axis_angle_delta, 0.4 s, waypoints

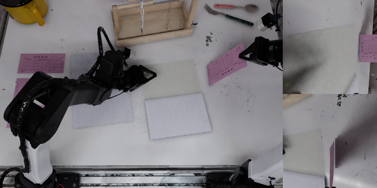R 386 -323 153, 33 49 -81, 0 -85 -52, 0. L 364 -24 32, 29 -82 -50, 0 -52 85, 49. Camera -4 -1 852, 35 1 -94, 0 -100 -1

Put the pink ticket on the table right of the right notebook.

right position: 5.1 -7.3 -3.1; rotation: -0.98 -0.14 0.16 9.3; gripper: 0.0
left position: -1.0 0.7 -2.8; rotation: 0.63 0.75 0.19 5.2; gripper: 5.0
